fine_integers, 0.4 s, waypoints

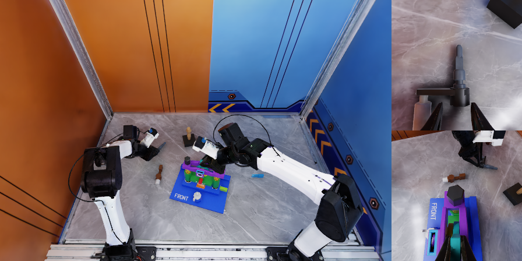R 288 27 196, 20 68 -70, 96 -28 0, 10. L 459 277 26, 47 -38 -80, -57 -82 6, 37. Camera -135 49 872, 66 1 -75, 1 -100 -1
28795,2660,19611,-20291,-15176,-8504,961,45860,27680,2631,26513,-8019,8586,3662

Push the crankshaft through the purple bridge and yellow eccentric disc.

28785,2657,19604,-20276,-15175,-8480,0,46249,27208,1967,26522,-7789,8630,3714
